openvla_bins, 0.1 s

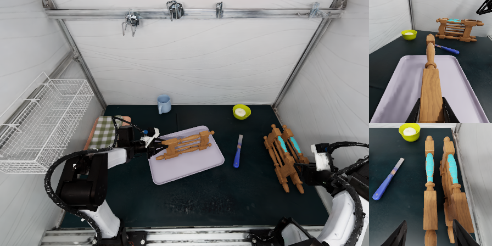R 472 170 651, -2 -16 99, 100 -2 2, 58. L -94 100 784, 93 -7 35, 29 72 -63, 26. Camera 795, 0 -64 -77

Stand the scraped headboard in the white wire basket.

128 128 128 128 128 128 159 127 115 112 129 129 125 0
